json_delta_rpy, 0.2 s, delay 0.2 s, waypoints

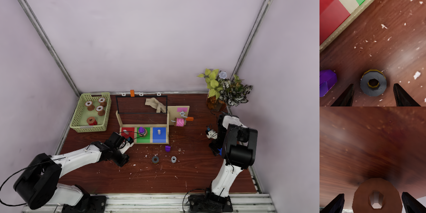R 266 -419 30, -24 -14 -96, 52 -85 -1, 86. L 229 148 28, 24 -21 -95, -66 -75 0, 58. Camera -112 -68 900, 63 0 -77, -1 -100 -1

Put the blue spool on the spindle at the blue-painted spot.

{"right": {"position": {"x": 4.2, "y": -1.9, "z": -2.6}, "rotation": {"roll": -0.1, "pitch": -1.3, "yaw": 0.5}, "grip": 0.94}, "left": {"position": {"x": -10.0, "y": -5.8, "z": 58.8}, "rotation": {"roll": -3.0, "pitch": -2.6, "yaw": 2.1}, "grip": 0.93}}
